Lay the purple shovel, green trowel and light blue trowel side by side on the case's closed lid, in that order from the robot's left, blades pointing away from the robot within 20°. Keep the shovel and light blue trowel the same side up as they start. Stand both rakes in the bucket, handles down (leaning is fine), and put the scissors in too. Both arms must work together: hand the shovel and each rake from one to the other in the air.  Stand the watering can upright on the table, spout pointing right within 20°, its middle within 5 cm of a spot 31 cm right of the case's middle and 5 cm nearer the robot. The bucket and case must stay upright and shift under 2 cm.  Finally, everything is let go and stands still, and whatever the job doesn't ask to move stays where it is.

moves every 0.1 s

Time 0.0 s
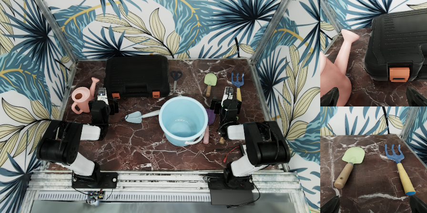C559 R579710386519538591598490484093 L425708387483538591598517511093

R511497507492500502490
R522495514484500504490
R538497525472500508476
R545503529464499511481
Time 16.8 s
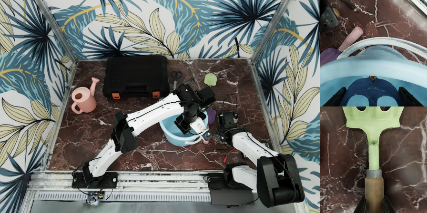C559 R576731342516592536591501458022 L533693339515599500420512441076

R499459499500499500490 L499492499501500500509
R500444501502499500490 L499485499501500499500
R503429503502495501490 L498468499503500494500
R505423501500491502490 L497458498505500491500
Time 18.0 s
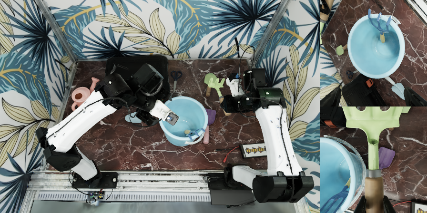C559 R560671352469587539594523525022 L500650339551583521449549429087

R427474514519448515490 L462440510490488459500
R426475516523450516490 L463442512487489456500
R424478520527451518490 L465457520481491457500
R422479524530452520490 L468470527477495457500
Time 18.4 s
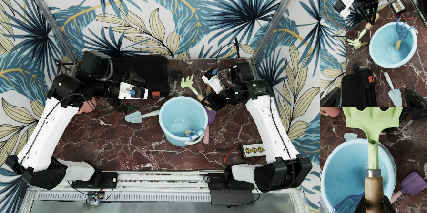C559 R540669356440575527566528569022 L481635347574561527489551415088

R421481525533454521490 L476492536472499463500
R421484524535455522490 L481509541469502467500
R422485521536457524490 L490520537472506476500
R423487520537458525490 L495525530475507482500
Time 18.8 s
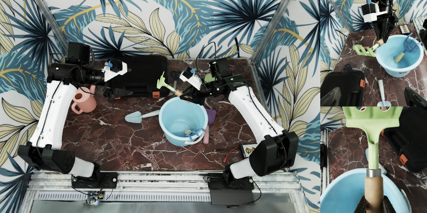C559 R517670363419557512526516595022 L471641363586547517508521403088

R433486517534464524490 L500513512485507488500
R443485514531469522490 L503497500495506491500
R463480508524479517490 L505487494502506493500
R479475504518487513490 L504485495504505494500
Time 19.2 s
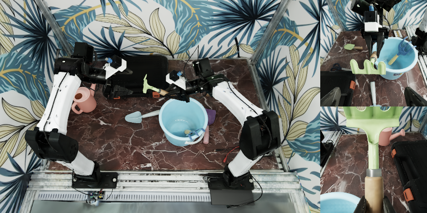C559 R503674368410543499498498600022 L471645366589544509506509401088

R489473501513493510490 L503489497504504495500
R492475500510495508490 L503492498503503495500
R493479500508496506490 L502495499502502496500
R494480499507496505490 L501497500502501498500
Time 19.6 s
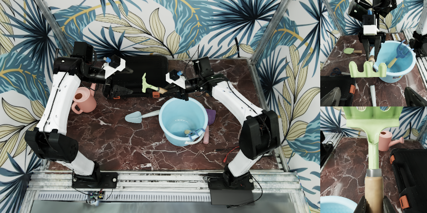C559 R502671368408540499496493600022 L472643365591541508504510401088

R495483499505497504490
R497489498503498503490
R499496498
hold
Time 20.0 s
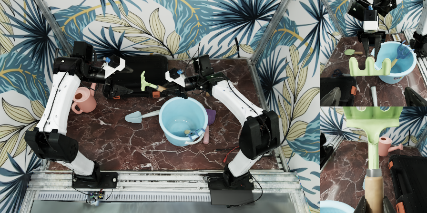C559 R500667368407536498493488599022 L472642365591540508504512401088

hold
hold
hold
L503503501
